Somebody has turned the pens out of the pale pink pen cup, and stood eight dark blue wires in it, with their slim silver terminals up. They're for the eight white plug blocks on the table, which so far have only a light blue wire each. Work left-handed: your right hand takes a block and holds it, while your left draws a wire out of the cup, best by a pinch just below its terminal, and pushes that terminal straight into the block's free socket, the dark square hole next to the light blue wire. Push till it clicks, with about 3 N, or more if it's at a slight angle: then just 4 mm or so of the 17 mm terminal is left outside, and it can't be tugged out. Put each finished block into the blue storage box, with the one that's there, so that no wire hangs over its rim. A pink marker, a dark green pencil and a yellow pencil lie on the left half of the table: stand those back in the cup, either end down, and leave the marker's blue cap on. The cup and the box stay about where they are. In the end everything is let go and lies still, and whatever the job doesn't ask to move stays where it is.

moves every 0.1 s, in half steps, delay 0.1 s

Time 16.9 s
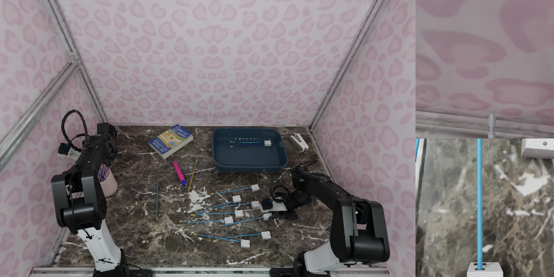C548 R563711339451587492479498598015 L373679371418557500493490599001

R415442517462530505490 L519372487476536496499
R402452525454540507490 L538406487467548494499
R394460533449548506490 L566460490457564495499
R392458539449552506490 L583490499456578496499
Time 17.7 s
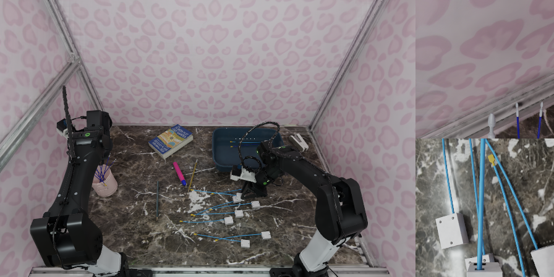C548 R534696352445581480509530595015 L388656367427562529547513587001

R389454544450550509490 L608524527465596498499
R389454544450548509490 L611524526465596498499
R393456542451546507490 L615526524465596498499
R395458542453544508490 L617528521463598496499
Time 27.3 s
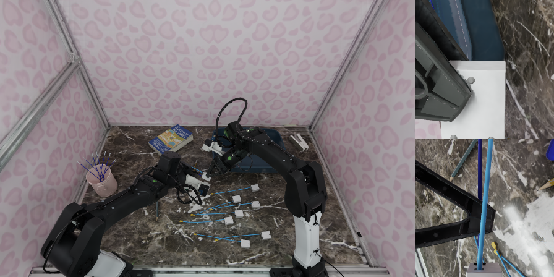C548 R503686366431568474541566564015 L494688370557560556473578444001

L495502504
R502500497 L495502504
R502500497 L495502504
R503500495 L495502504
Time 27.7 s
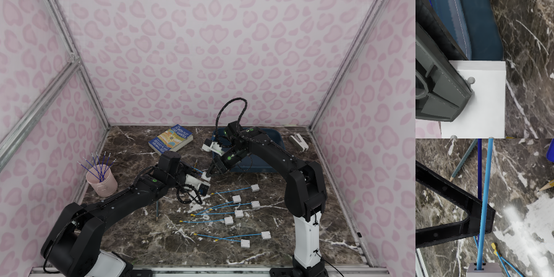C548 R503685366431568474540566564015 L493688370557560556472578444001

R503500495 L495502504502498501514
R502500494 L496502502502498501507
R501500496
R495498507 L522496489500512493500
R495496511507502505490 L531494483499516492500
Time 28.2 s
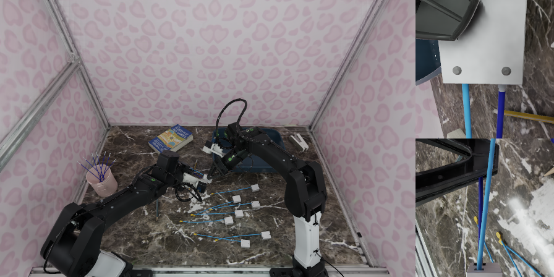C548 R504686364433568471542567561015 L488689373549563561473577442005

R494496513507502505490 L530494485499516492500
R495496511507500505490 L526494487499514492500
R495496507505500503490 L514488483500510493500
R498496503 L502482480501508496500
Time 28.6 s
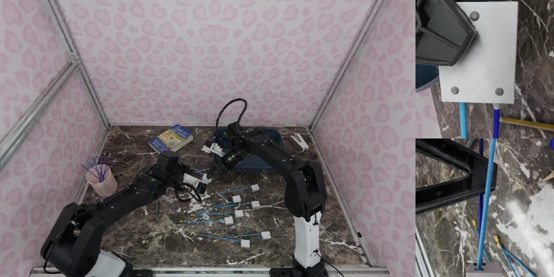C548 R504686365432568472541567562015 L490689372552562559473577442005

R519498518512498501490 L471472475500496490513
R543498533518496498490 L443464470498488486513
R591496568539490493490 L411468474493470475507
R631492596557484488490 L387474487487454466500
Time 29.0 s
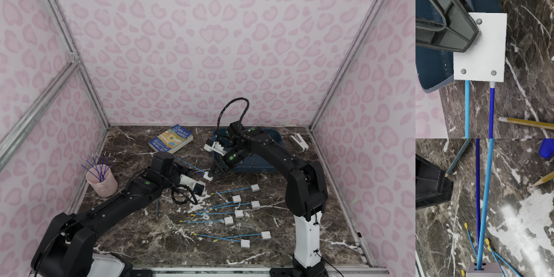C548 R507686369432569476541563566015 L486684369555558560478580444018

R655490613568478486490 L375488498482442456500
R661494615573472483490 L370490505481436447500
R660504609573468480490 L368488511482432441500
R657512607569466478490 L369482513485430438500
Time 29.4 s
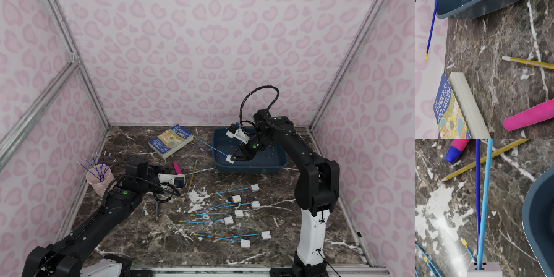C548 R531682388436577499540534585015 L465681369545552572512577437018

R656516609569466478490 L369478513486430436500
R654514612569466478490 L369480513486430436500
R643520609566466478490 L367484512487428435500
R632526611565468477490 L368490511487428435500
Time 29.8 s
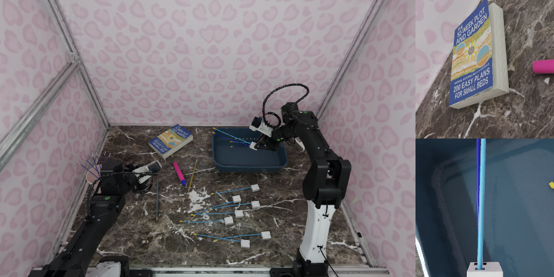C548 R558682406443579520532499595015 L442679372528547584556563446018

R602560603548474473490 L367494509487428435500
R576588594535480468490 L364494510487428435500
R543626581516490463490 L360492515489428436500
R519648571503498461490 L358486518490428437500
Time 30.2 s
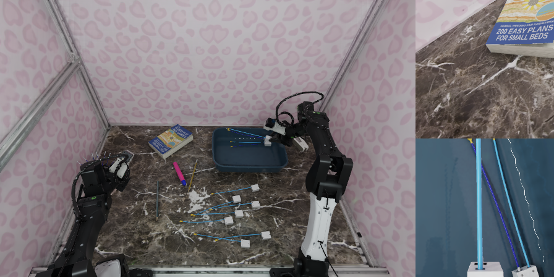C548 R575691421450580534521473594015 L420679373509548587588538471018

R507644561498504464490 L362492516491428440500
R501632554496504468490 L363504512488428440500
R503586541499504477490 L378520510488434448500
R507550532502504487490 L390530511489440453500
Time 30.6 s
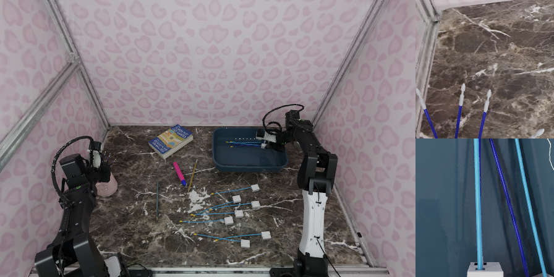C548 R576713429463587532516472595015 L399679376493552585600509503018

R507520517503504492490 L419536514491454467500
R505508513503504495490 L437536517494464477500
R501510508 L457522516498476489500
R499510504 L465506515502484497500
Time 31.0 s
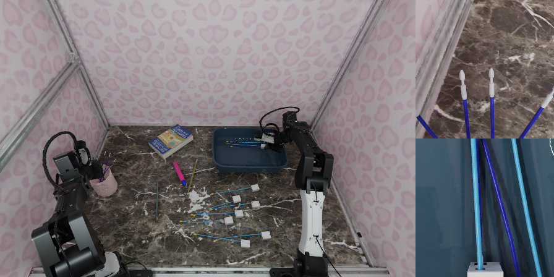C548 R577716432467588534515469594015 L388688379487561578597491524018

R499512502496502499514 L470490511506488502500
R498512499496502499509 L474482509507490505500
R498512499496502499506 L475482507505492503500
R496514495 L478486504502492504500
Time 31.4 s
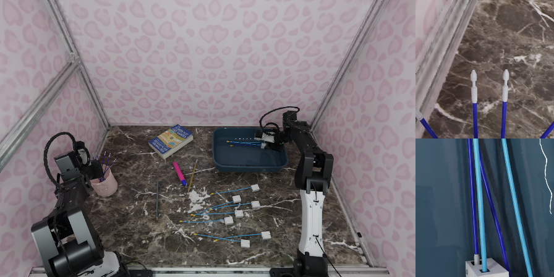C548 R578715433468588535516468594025 L387688380486560579596490525018

R496514495 L478486504502492504500
R495510497 L479488502502492504500
R497504498 L482492502502494504500
R497470491 L487496501
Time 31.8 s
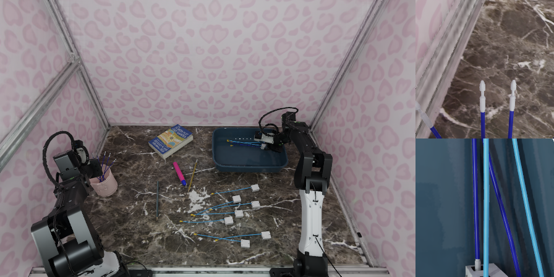C548 R577718432468589533516471594024 L386687380484559579596490527018

R498440482 L494498501
R498390454
R498336433506498502500
R494324393505492503531
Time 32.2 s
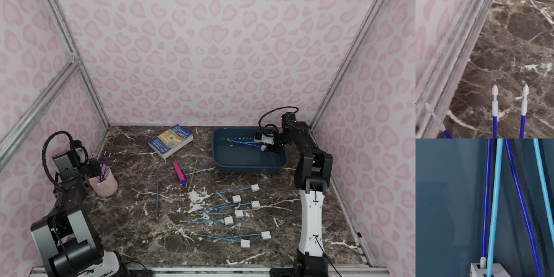C548 R577715428468590529516475595024 L385687380482559579595491529018

R490340364503488507531
R484408323490482510517
R481464299482476515500
R479496288480474515500
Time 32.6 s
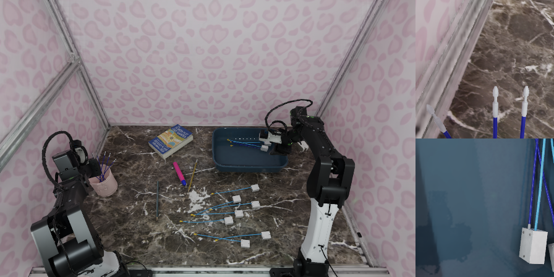C548 R574694406465590526512477597054 L384687380482559579595491529018

R481500289481472516500
R481498297489474516500
R477502299491474516500
R478520297491478516500
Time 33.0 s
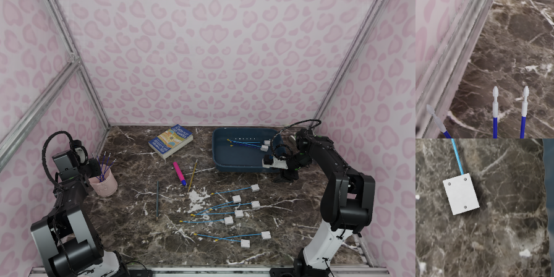C548 R572698372459591508502492600054 L384687380482559579595491529018

R478534297494480515500
R478542307494482515500
R479544317497484515500
R482532365499486512500
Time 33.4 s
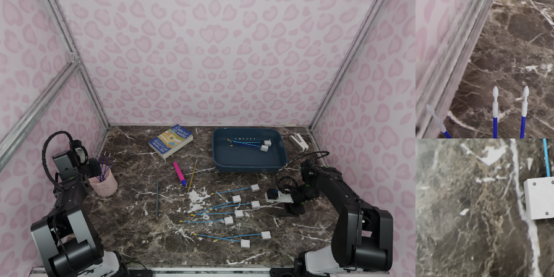C548 R569705339454589498493499600054 L384687380482559579595491529018

R484522401500488510500
R488506448501492508500
R490500469501496508500
R492496480501498508500
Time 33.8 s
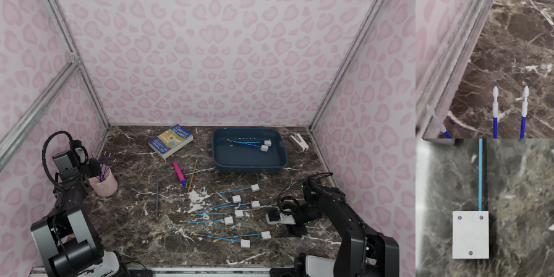C548 R568709325453588495489500599054 L384687380482559579595491529018

R491496482500498507500
R491496482500500507500
R491496482500500507500
R491496484498500506500
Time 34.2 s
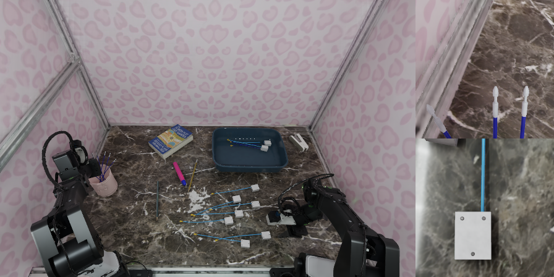C548 R568709324452588496488498599054 L384687380482559579595491529018

R495498489
R497500493
hold
hold
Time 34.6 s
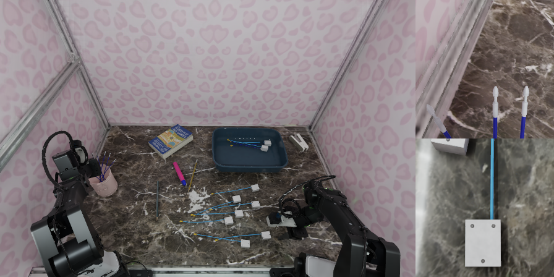C548 R567709323450587495488499599054 L384687380482559579595491529018

hold
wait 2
R494508508504500501500 L492486511503492509500
R487516515507500500500 L482472522506484519500
R478532514507500500500 L481474531507478522500
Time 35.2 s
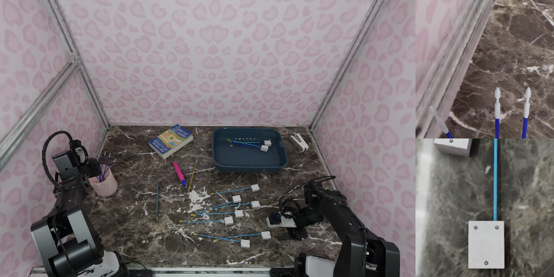C548 R567709323450586495488499599054 L384686381480558579595493530018

R471544514507502500500 L485480536506478523500
R470548511 L483500525501482516500
R475548514504506498500 L482522512495486507500
R485534519504506498500 L482536502491490499500
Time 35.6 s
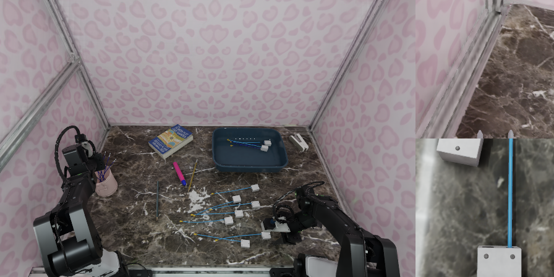C548 R563716320450586493486500599054 L385683386471554579594501534018

R492526519503506500500 L487542501491494496500
R497514518504504501500 L493542500489496495500
R497508515 L496540499489496495500
R498504513 L496528499492496497500
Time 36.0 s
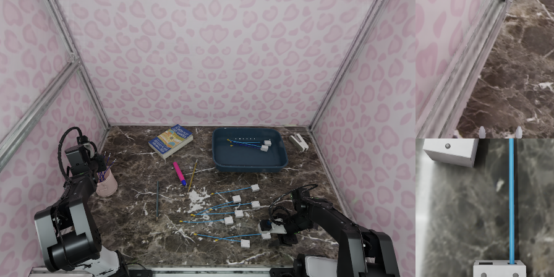C548 R562720321450586493488501599054 L384688386471557577594501535018

R496502512 L497522498494496498500
R498502510 L495516497494496498500
R498502510 L495516497497496498500
R497502508 L493516495497496498500
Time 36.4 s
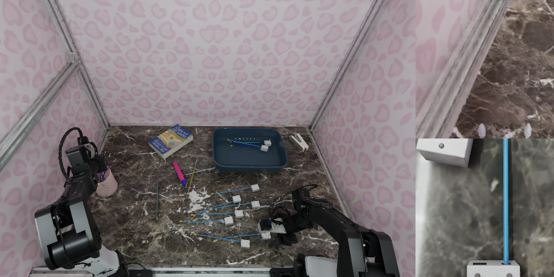C548 R562720322450586494488499599054 L384689386471558576594501535018

R498502506 L495516497496496499500
L497514498
L497512498
L497508498
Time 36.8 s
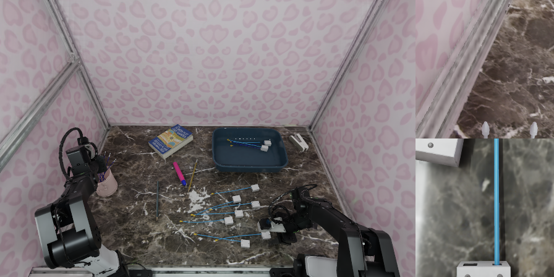C548 R562720322450586495489499599054 L384690386470559575593501536018

L498504499
hold
hold
hold
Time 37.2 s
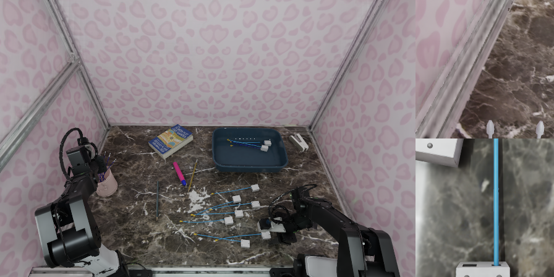C548 R561720323450586495489499599054 L384691386470559575593501537018

R500500497498500499460 L501502498498500499481
R500500497498500499460 L501502498498500499481
R500500500500500500476 L501500498498500499495
R501500498500500500489
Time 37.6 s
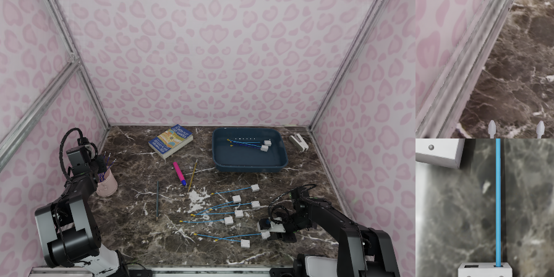C548 R561720322450586495488499599024 L384691386470559575593501537001

R503500500500500500489
R503500500501500498489
R501486498 L499488502
R500472500 L498474506
R495446504498502499490 L489440529
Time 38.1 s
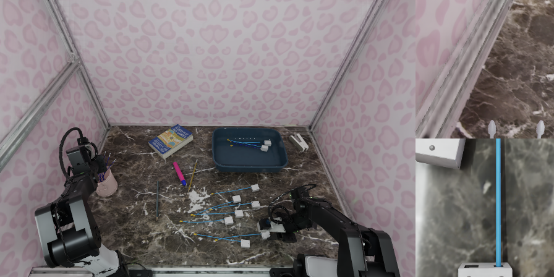C548 R561720322450586495488499599024 L384691386470560574593501537001

R489424512496504499490 L482412551
R471422524487510501490 L479384558503504502499
R456430525479516502490 L483382552500506503499
R434446535469524503490 L506396526495516507499
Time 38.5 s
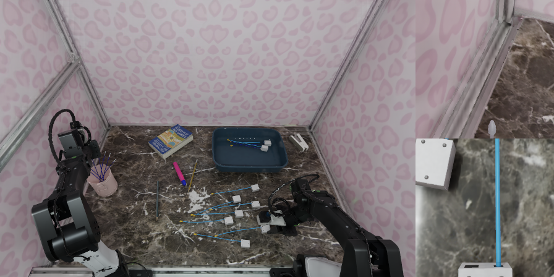C548 R559710326450586496489499599024 L379674394469557576593501537001

R424456547463532504490 L526406508494524513499
R414460560461536504490 L565444487494542523499
R412460568462540505490 L596464477497556532499
R410460574465540505490 L631484467503570541499
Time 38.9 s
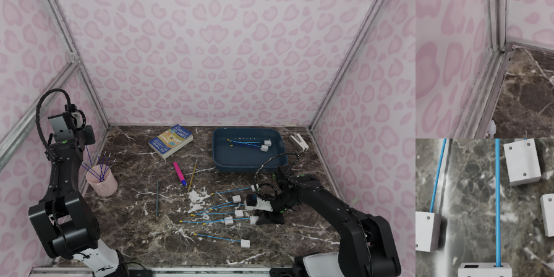C548 R547704332449584485499517599024 L381659397473555579596507528001

R406458576467540506490 L649492465509580550499
R406458576467540506490 L655498469516584555499
R404458575467540509490 L655496474520586558499
R405460573465538508490 L654494475523586558499
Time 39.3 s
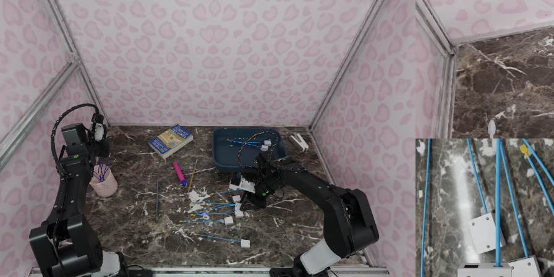C548 R533699343445581479515535593024 L403662391493552585596526492001

R404460572465538508490 L652494474525588559499
R404458572465536508490 L651502471526588557499
R404458567464536506490 L652514467526588557499
R407458564464534506490 L653530463524586556499
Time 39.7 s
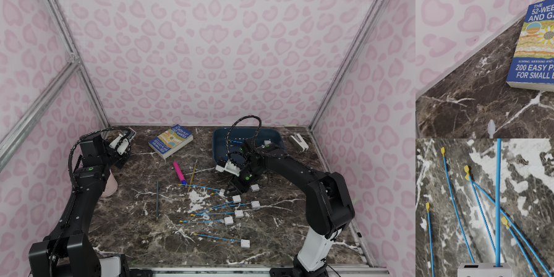C548 R519694355439576476530550582024 L427665386517548586576549457001

R412462560464532506490 L654540461524586556499
R430470544469526505490 L650546460526586554499
R449476531477520506490 L648548459526586554499
R471484514485514504490 L645552460527584553499
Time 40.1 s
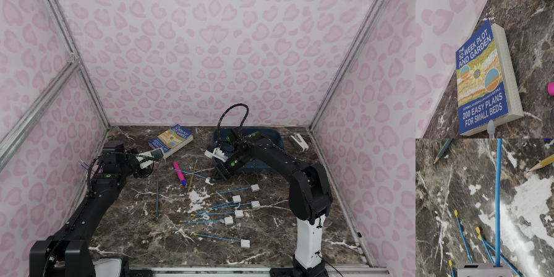C548 R506690364434570474539562568024 L451673380541550576537567436001

R482488509493508503490 L644562461522584552499
R487490508 L633566466520574545499
R487490508 L624564472519564540499
R488490511 L602546486517544529499
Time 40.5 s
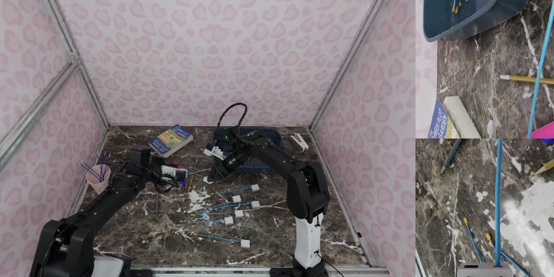C548 R505690364433569473543566562024 L474684374556558559492575434001

R488490511504498505490 L585528501518530520499
R490494508 L554502511518514510499
R494498505 L532488513515506503499
L515480513513502499499
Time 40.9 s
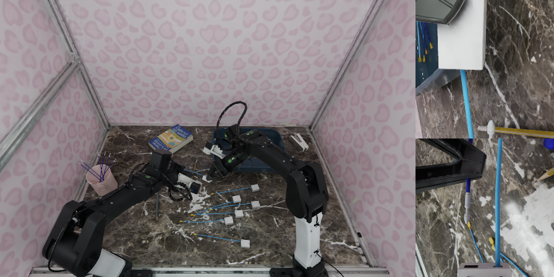C548 R504688365432568473542566562024 L487692372559563551473575439001

L509482511511502498499
L509484509508502499499
L508488506507504497499
L508488503507504497499
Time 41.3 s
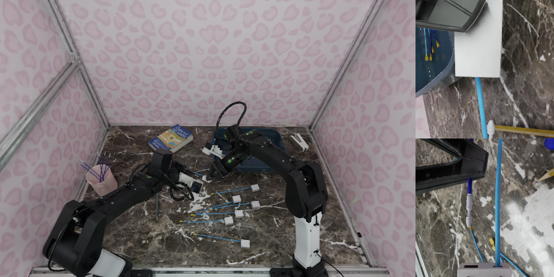C548 R504689365432568473542567562024 L488691373558562553473576441001

L508488503507504497499
L508490503504504498499
L507494500
L506496499
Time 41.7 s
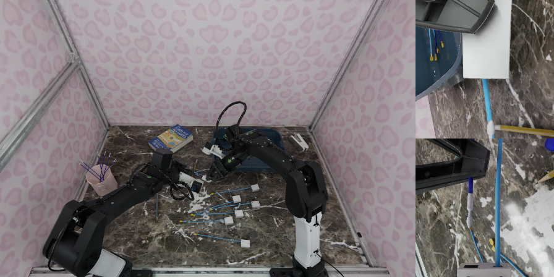C548 R504689365432568473541566562024 L488690373559560554473577442001

L504498498
L502500497
hold
hold
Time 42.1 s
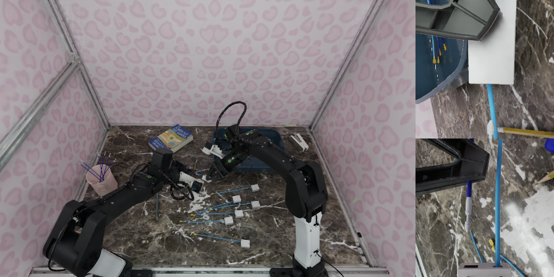C548 R504688365432568473541566563024 L488690373559560554473578443001

hold
hold
hold
L506500499502494504499
L508498499503490507499
